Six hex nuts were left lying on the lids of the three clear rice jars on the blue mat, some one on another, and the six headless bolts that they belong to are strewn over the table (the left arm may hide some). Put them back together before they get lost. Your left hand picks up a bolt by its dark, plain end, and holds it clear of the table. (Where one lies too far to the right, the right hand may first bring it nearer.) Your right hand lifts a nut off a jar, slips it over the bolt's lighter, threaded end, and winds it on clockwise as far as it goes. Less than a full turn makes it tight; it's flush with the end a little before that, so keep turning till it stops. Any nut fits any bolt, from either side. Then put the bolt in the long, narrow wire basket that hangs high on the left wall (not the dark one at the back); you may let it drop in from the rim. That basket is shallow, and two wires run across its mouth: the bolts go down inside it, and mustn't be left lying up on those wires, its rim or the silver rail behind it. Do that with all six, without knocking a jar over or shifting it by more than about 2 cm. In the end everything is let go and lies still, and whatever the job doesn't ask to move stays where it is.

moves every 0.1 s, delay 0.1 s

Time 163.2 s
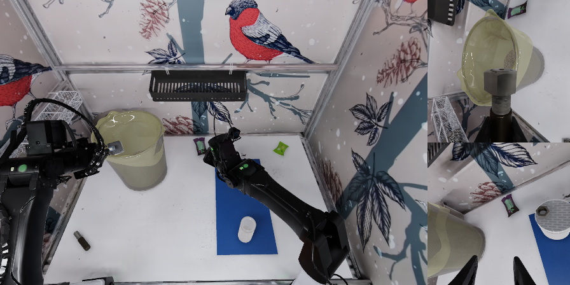C548 R503659387477559577590544493041 L411629356503570572538566435021

R533556545474475459509 L419483494491453499490
R531562535473475465509 L419484492493453499490
R524562516475479473505 L418497482491452499490
R516556504478484480500 L417509474490450498490
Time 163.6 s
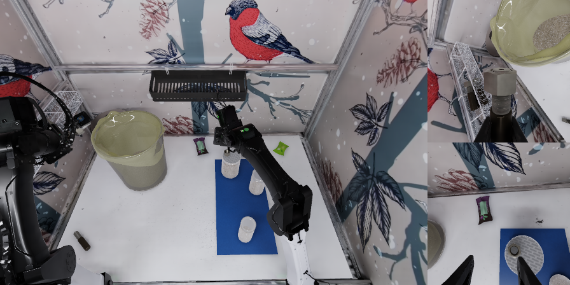C548 R512668407486576564599513506049 L386616359471567568562568460021

R510545491482489487500 L421525465487451497490
R505533488487493492500 L425533462486454497490
R504526488490496495500 L439537467486465497490
R503522492492498497500 L450535474488474498490
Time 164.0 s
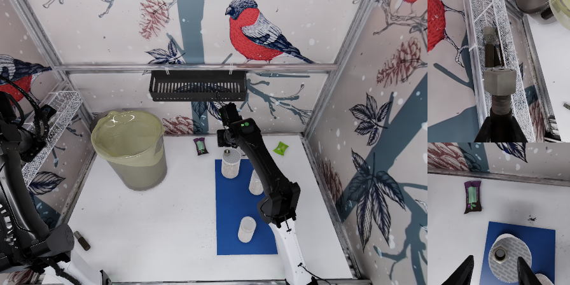C548 R514675406489583555599504514049 L362621351447572546575564486021

R503516494494499498500 L466529483490485498490
R502512495495500499500 L477524490492491498490
R501511496496500499500 L486514495494495500490
R501510498497500499500 L490512497495496500490
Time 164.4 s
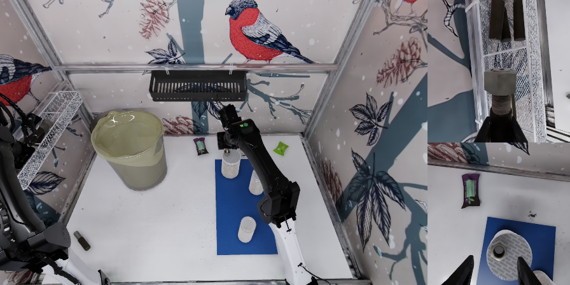C548 R515677405489585552599503515049 L355626348444574537578562492021

R501509499 L492512497494497500490
R500506500 L493512496494497499490
R500503501 L493512495494497499490
L493512495494497499490
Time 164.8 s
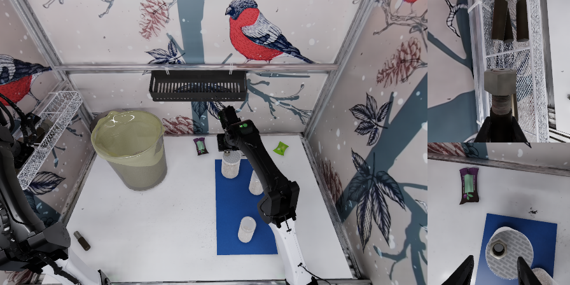C548 R515679404490586550599503515049 L355626348444574537578563492021

L494512495494497499490
L496510496495498499490
L499508496496499499490
R500502501 L500505496497499499490
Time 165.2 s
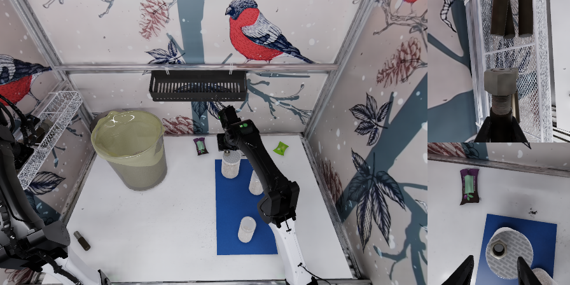C548 R515678404490586550599503515049 L353628348443575533578562491021

R500502500 L501502497
R500502500 L501500498
hold
L501497500
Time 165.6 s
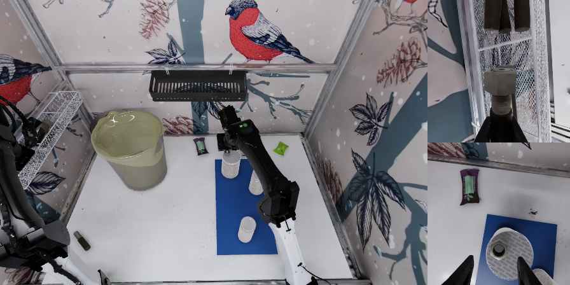C548 R515678404490586550599503515049 L353630347444577530579561490021

L501495500
L501496500
L501496500
hold
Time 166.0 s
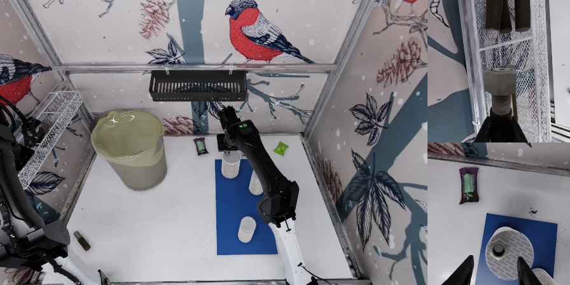C548 R515679404490586549599503515049 L353629347444577531578561490021

R500498501
R500498501
hold
hold
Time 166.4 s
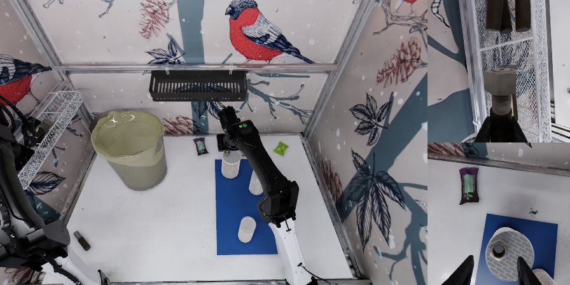C548 R515679404490586550599503515049 L353629347444577531578561490021

L500499501501500500522
L500499501501500500522
L500499501500500500519
hold
L501505500
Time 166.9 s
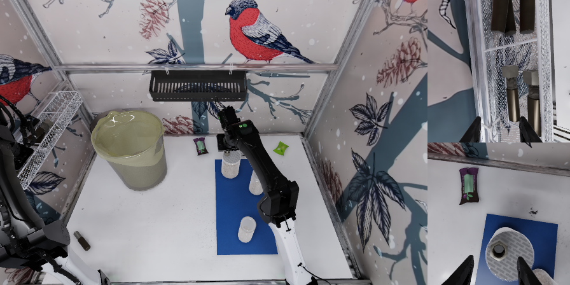C548 R515679404490586550599503515049 L353626347442574533577563493042

L502509500497501498500
L505505500498501499500
L508498500500501500500
L518485499506501502500
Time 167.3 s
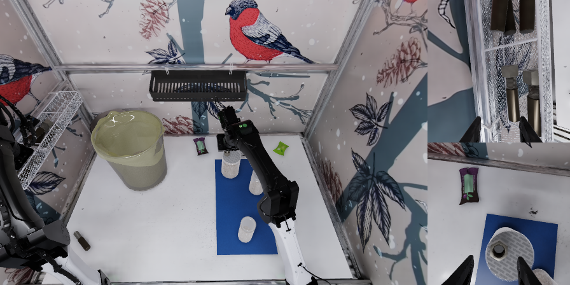C548 R515679404490586550599503515049 L353628347442575532578563492042

L528477498510501503500
L543484493513502501500
L550493488515502499500
L557515485515503494500
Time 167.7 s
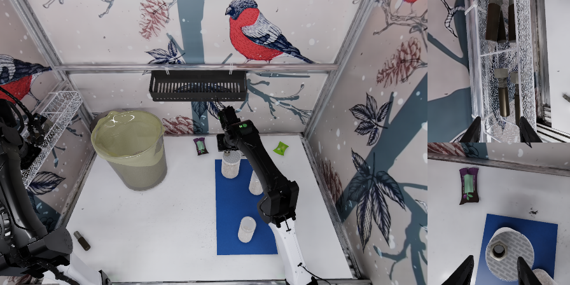C548 R515679404490586550599503515049 L365626345444574538578563493042

L558528488515504491500
L552541490515502488507
L546547492515500485507
L529554490516493483500
